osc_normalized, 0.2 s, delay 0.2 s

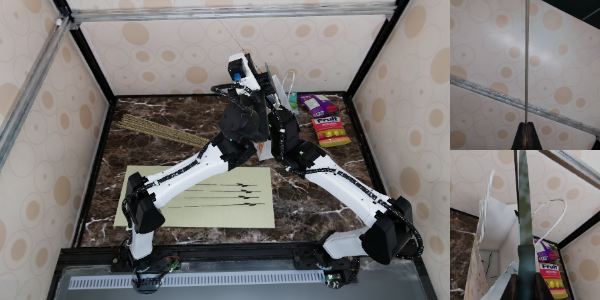R 387 -154 321, 95 -14 -28, 0 -89 45, 17. L 357 -34 549, 94 7 33, -6 -92 39, 1. Camera -172 27 985, 53 -1 -85, -1 -100 0

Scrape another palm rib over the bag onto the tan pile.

[0.019, -0.011, -0.030, 0.000, 0.000, 0.000, 1.00, -0.026, 0.019, 0.048, 0.004, -0.001, -0.002, 1.00]
